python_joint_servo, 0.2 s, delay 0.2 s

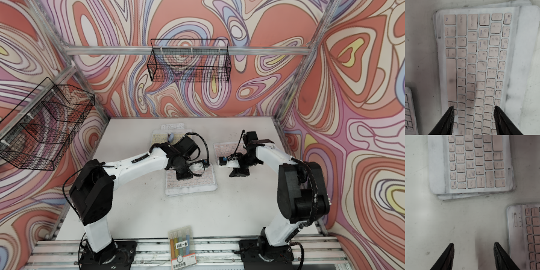R joints 5 100 64 -48 -28 -86, 313 -199 68, 4 47 -88, 100 2 6, 49. L joints -44 111 83 -46 1 40, 304 6 76, 18 -21 -96, -98 -13 -15, 49. Camera -53 -58 797, 63 -1 -78, -1 -100 0
right.servo_j([0.084, 1.743, 1.114, -0.839, -0.482, -1.501])
right.gripper.move(0.049)
left.servo_j([-0.763, 1.935, 1.446, -0.802, 0.022, 0.693])
left.gripper.move(0.049)

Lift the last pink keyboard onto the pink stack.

right.servo_j([-0.091, 1.948, 1.425, -1.018, -0.317, -1.757])
right.gripper.move(0.054)
left.servo_j([-0.754, 2.203, 1.745, -0.656, 0.271, 0.659])
left.gripper.move(0.054)
